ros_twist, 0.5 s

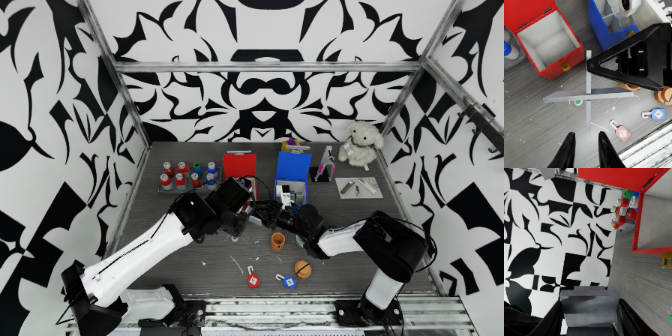R 283 53 176, 43 90 0, 15 -8 -99, 49. L 213 108 231, 44 -24 -87, -50 -87 -1, 20. Camera -128 72 892, 63 -1 -78, -1 -100 1

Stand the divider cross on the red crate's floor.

right_twist: {linear: {x: 0.000, y: 0.000, z: 0.000}, angular: {x: 0.00, y: 0.00, z: 0.00}}
right_gripper: {position: 0.042}
left_twist: {linear: {x: 0.019, y: -0.013, z: -0.046}, angular: {x: 0.02, y: 0.00, z: 0.00}}
left_gripper: {position: 0.020}
